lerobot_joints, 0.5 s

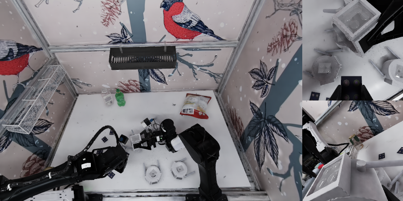R joints 31 116 45 68 -74 33, 257 34 145, -26 97 -1, 78 21 -59, 78. L joints -64 61 50 -46 -21 -31, 171 91 173, 54 -29 -79, -46 -89 1, 27. Camera -97 -62 895, 65 2 -76, 0 -100 -3
{"right_j1.pos": 31.3, "right_j2.pos": 116.4, "right_j3.pos": 45.1, "right_j4.pos": 68.1, "right_j5.pos": -74.3, "right_j6.pos": 32.7, "right_grip.pos": 81, "left_j1.pos": -64.0, "left_j2.pos": 61.4, "left_j3.pos": 49.6, "left_j4.pos": -45.9, "left_j5.pos": -20.9, "left_j6.pos": -30.9, "left_grip.pos": 29}

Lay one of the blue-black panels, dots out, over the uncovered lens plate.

{"right_j1.pos": 31.3, "right_j2.pos": 116.4, "right_j3.pos": 45.1, "right_j4.pos": 68.1, "right_j5.pos": -74.3, "right_j6.pos": 32.7, "right_grip.pos": 69, "left_j1.pos": -43.3, "left_j2.pos": 70.2, "left_j3.pos": 72.0, "left_j4.pos": -50.8, "left_j5.pos": 8.9, "left_j6.pos": 9.4, "left_grip.pos": 24}
